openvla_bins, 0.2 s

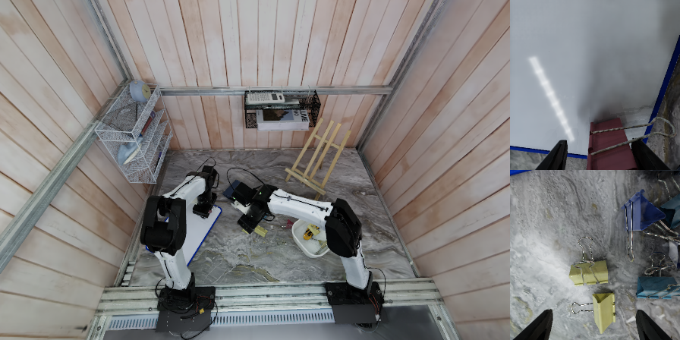R -17 212 863, -18 51 84, 60 -63 50, 78. L -220 185 935, -12 61 78, 28 -74 61, 56. Camera 884, 0 -63 -78

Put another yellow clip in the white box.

128 128 128 128 128 128 213 128 128 128 128 128 128 150
